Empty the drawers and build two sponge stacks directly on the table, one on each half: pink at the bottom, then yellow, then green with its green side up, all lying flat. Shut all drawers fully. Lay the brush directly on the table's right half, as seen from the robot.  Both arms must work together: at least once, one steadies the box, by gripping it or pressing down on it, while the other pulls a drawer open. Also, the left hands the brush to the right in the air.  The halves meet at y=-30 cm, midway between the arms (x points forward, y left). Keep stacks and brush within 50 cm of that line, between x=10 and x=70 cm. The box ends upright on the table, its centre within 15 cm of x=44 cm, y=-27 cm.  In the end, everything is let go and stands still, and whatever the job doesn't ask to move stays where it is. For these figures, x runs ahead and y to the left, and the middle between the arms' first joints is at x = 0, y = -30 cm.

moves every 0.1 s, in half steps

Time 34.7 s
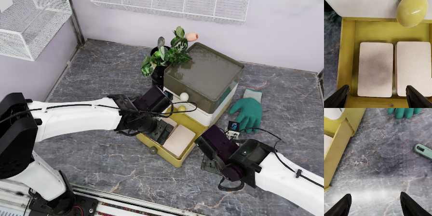C554 R544669322514589543596498473070 L496674356529588539580501440079

L534522539511510487500
L522536532508508490500
L509550522503506497500
L508536519503506497500
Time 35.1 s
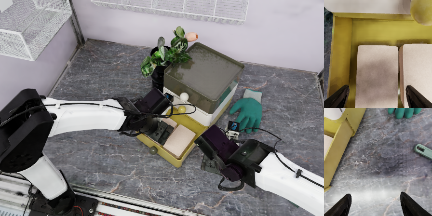C554 R544669323513589543596499473070 L496681358528588538579501439079

L514514517507506494500
L518498516508506490500
L518494516508506490500
L516496515508506492500
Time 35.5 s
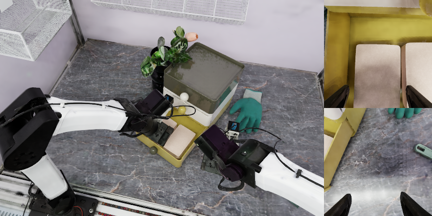C554 R544669323513589543596499473070 L497682358529588538579500439079

L514496515508506492500
L511496514507504494500
L511496512505502495500
L510496506
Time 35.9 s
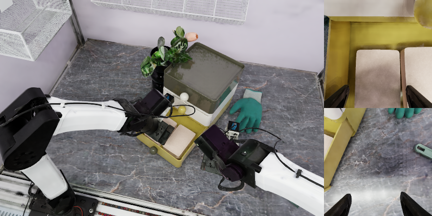C554 R544669323513589543596499473070 L498682360532586540578500437079

L505500503
hold
hold
hold
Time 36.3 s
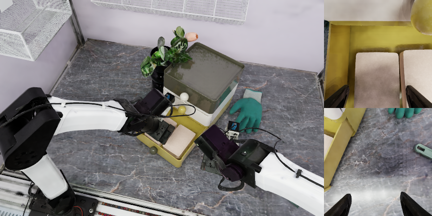C554 R544669323513589543596499473070 L498681360533585541578500437079

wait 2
L498500500
L497498503
L496504501498500502500
L496510501497500505500
L497514497495502505500
L497516497495502505500
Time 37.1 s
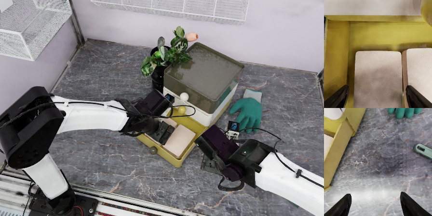C554 R544669323513589543596499473070 L498683360531587539578501437079

L497516497495502505500
L499518494495502507500
L499516494497502505500
L499512496497500505500
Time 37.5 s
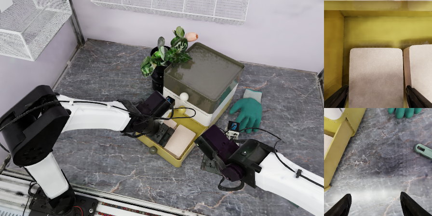C554 R544669323513589543596499473070 L498686359530588537577500437079

L499506496
L498506498
L498502498
hold
hold
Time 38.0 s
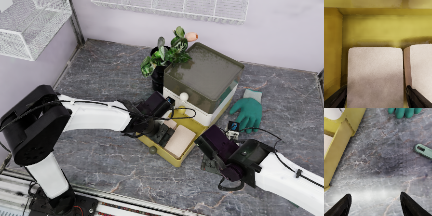C554 R544669323513589543596499473070 L498687359530588537577500436079

R500500500500500500509 L498502498499500504474
R500500500500500498509 L498502498499500504474
R500500500500500500505 L500500500500500502485
L500496500502500502495
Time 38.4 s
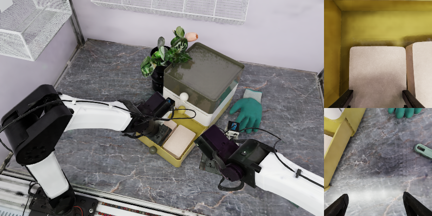C554 R544670323513589543596499473079 L497688359528589536577501436058

L490472492497500507495
L478448483492500512495
L475418481494500510506
L477394481497502505500
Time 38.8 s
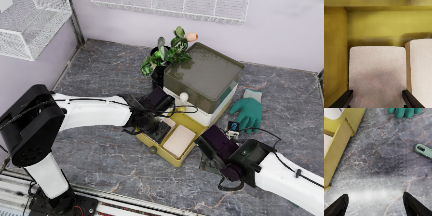C554 R544670323513589543596499473079 L495681358524591533577503437058

R480484513489518498500 L467390489503506497500
R463468525481538496500 L454396496506510492500
R429460549479550497500 L406436493505508495500
R416466556481554496500 L367466494503506495500
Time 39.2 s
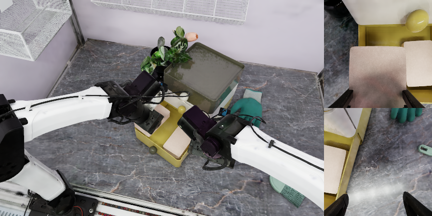C554 R535664332520592535591496459079 L487666359527589537577503436058

R414488546482554494500 L347494521502496498500
R415504540481554490500 L351508548502490498500
R416524538486548491500 L376518586510482491500
R414538538490544492500 L391530599520480487500
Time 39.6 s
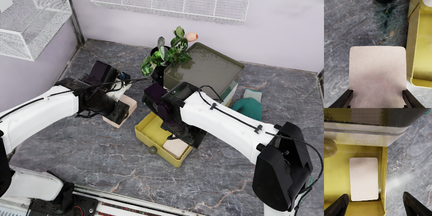C554 R517665346527593526579494439079 L459667369521588542586504449058

R438546524493532495500 L435566558512490489500
R458548512495522497500 L474598520503500493500
R490548494495514497500 L506590501501508494500
R499548494497506497500 L515564503504508491500
